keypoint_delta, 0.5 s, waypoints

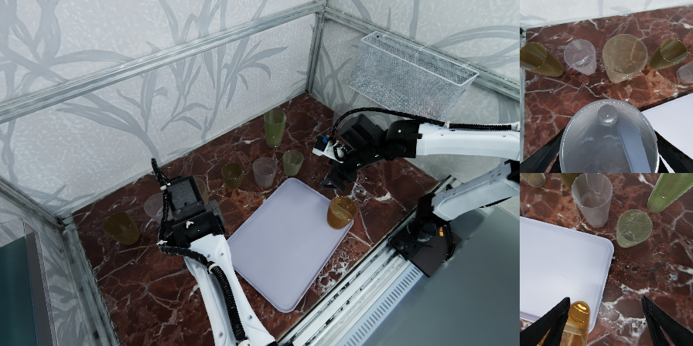R 214 624 469, -46 86 23, 43 -1 90, 94. L -166 586 284, -29 83 48, 87 1 50, 82. Camera 759, 0 80 60, 100 0 0

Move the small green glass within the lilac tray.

R446521575482491522509491517 L599500532568498475551499565
